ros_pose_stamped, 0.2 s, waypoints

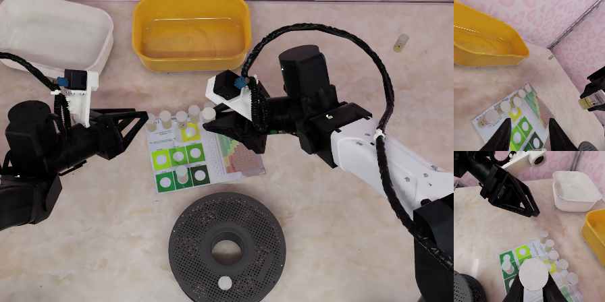R 373 0 159, 15 88 -45, 99 -17 -1, 20. L 397 136 126, 59 -76 -27, -47 -59 65, 42. Camera 20 -6 877, 38 -2 -92, -1 -100 2
right_pose: {position: {x: 0.3732, y: 0.0002, z: 0.1594}, orientation: {x: -0.653, y: -0.545, z: -0.399, w: 0.343}}
right_gripper: {position: 0.0196}
left_pose: {position: {x: 0.3975, y: 0.1356, z: 0.1260}, orientation: {x: 0.793, y: -0.068, z: 0.409, w: 0.446}}
left_gripper: {position: 0.0419}

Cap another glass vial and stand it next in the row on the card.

right_pose: {position: {x: 0.3752, y: 0.0021, z: 0.1142}, orientation: {x: -0.648, y: -0.547, z: -0.403, w: 0.345}}
right_gripper: {position: 0.0000}
left_pose: {position: {x: 0.4017, y: 0.1402, z: 0.1503}, orientation: {x: 0.729, y: -0.166, z: 0.494, w: 0.444}}
left_gripper: {position: 0.0424}
